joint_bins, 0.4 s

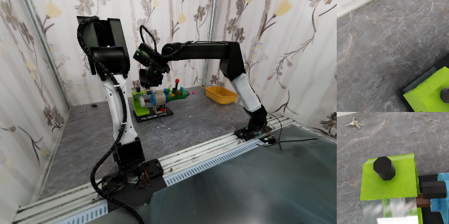R joints 64 128 128 -52 40 57, 335 146 221, 78 13 -61, -1 -98 -22, 37. L joints 6 100 99 -54 32 29, 444 262 259, 54 -45 -71, -59 -80 7, 35. Camera -328 326 430, 80 -37 -48, -42 -91 0

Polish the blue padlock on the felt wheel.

119 107 118 139 121 117 0 126 127 127 128 126 126 97
